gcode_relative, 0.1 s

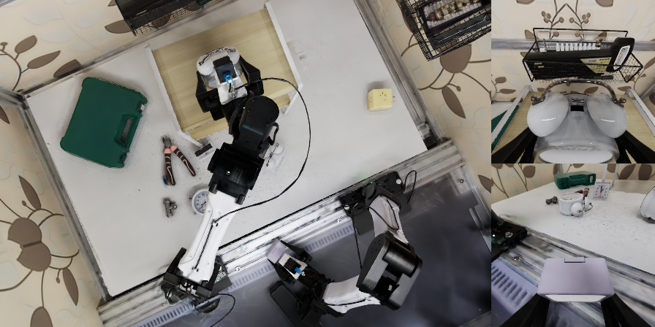R -32 38 23, 80 44 -41, 46 -89 -6, 60. L 431 -15 402, 95 -6 -31, -6 -100 0, 84. Camera 203 41 1104, 5 -3 -100, -43 -90 0

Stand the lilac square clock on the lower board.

T1 G91 G1 X0.4 Y0.0 Z0.3 A0.0 B0.0 C0.0 S18.0
T2 G91 G1 X4.0 Y0.0 Z-4.0 A0.2 B0.0 C-0.1 S42.2
